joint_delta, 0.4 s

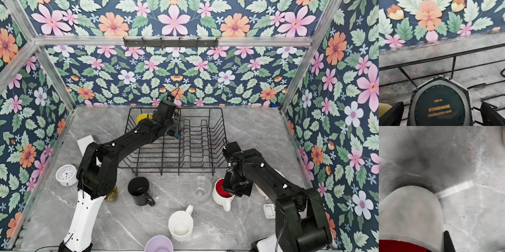R joints 17 85 55 -62 1 39, 227 -241 64, -2 -3 -100, -37 -93 4, 8. L joints -31 132 110 -17 -14 -12, 564 13 121, 77 -18 -61, -23 -97 0, 93. Camera -115 -57 900, 63 -1 -78, -1 -100 1

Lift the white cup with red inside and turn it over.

R500503503498500500492 L499479477482500503501
